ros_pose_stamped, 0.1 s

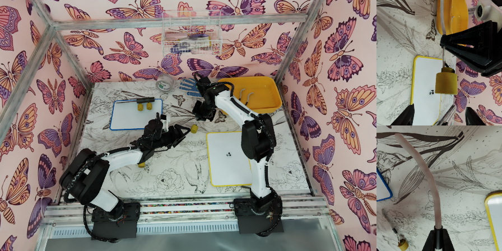R 396 -68 119, 11 32 -94, -36 -87 -33, 8. L 304 -5 141, 43 -81 -40, 6 -42 91, 58. Camera -150 -9 974, 51 -1 -86, -4 -100 -1
right_pose: {position: {x: 0.3959, y: -0.0685, z: 0.1189}, orientation: {x: -0.967, y: 0.191, z: -0.025, w: 0.168}}
right_gripper: {position: 0.0076}
left_pose: {position: {x: 0.3038, y: -0.0046, z: 0.1407}, orientation: {x: 0.825, y: 0.144, z: 0.172, w: 0.519}}
left_gripper: {position: 0.0579}

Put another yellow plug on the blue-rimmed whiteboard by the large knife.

right_gripper: {position: 0.0000}
left_pose: {position: {x: 0.3039, y: -0.0056, z: 0.1474}, orientation: {x: 0.818, y: 0.141, z: 0.178, w: 0.529}}
